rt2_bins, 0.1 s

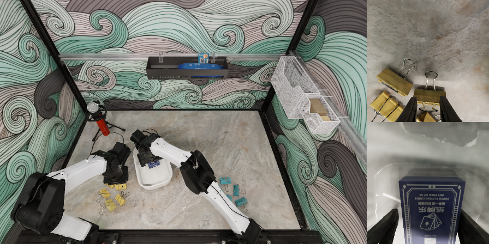R 374 113 16, 26 12 -96, 43 -90 0, 70. L 247 244 43, 13 10 -99, 19 -98 -8, 31. Camera -134 -60 893, 66 0 -75, 0 -100 0

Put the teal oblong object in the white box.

0 127 126 143 132 125 128 58 129 127 142 128 128 128 158
